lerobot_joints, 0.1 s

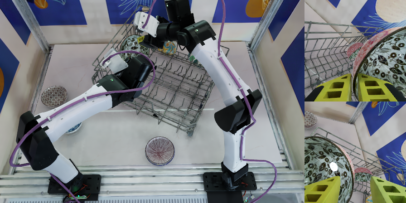R joints 31 115 133 -49 -23 -46, 436 28 385, 48 74 -47, 84 -23 49, 34. L joints -48 90 81 -30 -55 -71, 373 91 305, 91 21 -37, 40 -71 58, 5. Camera -179 -4 938, 52 0 -86, -2 -100 -1
{"right_j1.pos": 31.2, "right_j2.pos": 114.6, "right_j3.pos": 133.3, "right_j4.pos": -49.0, "right_j5.pos": -22.8, "right_j6.pos": -46.5, "right_grip.pos": 36, "left_j1.pos": -48.3, "left_j2.pos": 90.0, "left_j3.pos": 80.7, "left_j4.pos": -29.7, "left_j5.pos": -54.5, "left_j6.pos": -71.3, "left_grip.pos": 5}

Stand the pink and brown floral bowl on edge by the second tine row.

{"right_j1.pos": 31.9, "right_j2.pos": 115.6, "right_j3.pos": 132.1, "right_j4.pos": -46.9, "right_j5.pos": -21.6, "right_j6.pos": -46.8, "right_grip.pos": 37, "left_j1.pos": -48.4, "left_j2.pos": 90.0, "left_j3.pos": 80.6, "left_j4.pos": -30.4, "left_j5.pos": -54.2, "left_j6.pos": -71.5, "left_grip.pos": 0}
